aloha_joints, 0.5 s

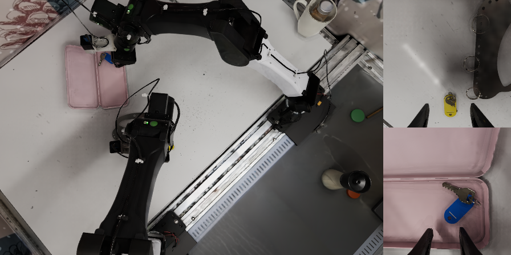R joints 29 145 124 -44 -14 -22, 494 11 26, 24 41 -88, 81 -58 -5, 36. L joints -49 97 61 -57 -9 -102, 199 113 50, 9 15 -98, 79 -61 -2, 53. Camera 86 73 770, 11 -11 -99, -69 -73 0
[-0.851, 1.691, 1.061, -0.986, -0.158, -1.773, 0.57, 0.499, 2.523, 2.163, -0.773, -0.241, -0.392, 0.39]

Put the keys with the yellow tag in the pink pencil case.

[-0.990, 1.689, 1.072, -0.987, -0.161, -1.767, 0.56, 0.482, 2.290, 1.953, -0.659, -0.257, -0.370, 0.82]
